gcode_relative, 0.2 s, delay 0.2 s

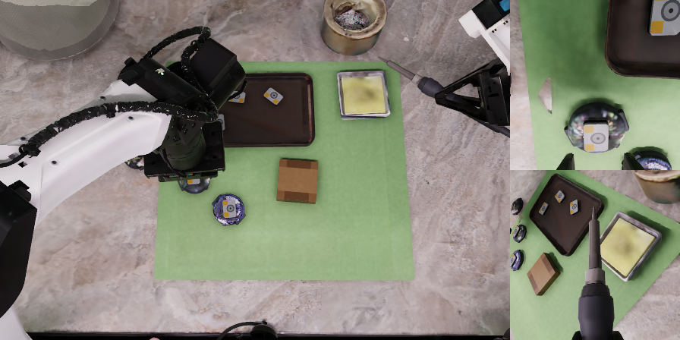R 350 -240 124, 18 76 -63, 60 -59 -54, 18. L 275 99 49, 3 -2 -100, 9 -100 2, 34. Camera 0 5 859, 32 1 -95, 0 -100 -1

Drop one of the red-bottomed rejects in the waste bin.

T1 G91 G1 X0.0 Y0.0 Z0.0 A0.0 B0.0 C0.0 S0.0
T2 G91 G1 X27.7 Y-11.9 Z-4.4 A0.4 B0.6 C0.0 S34.4
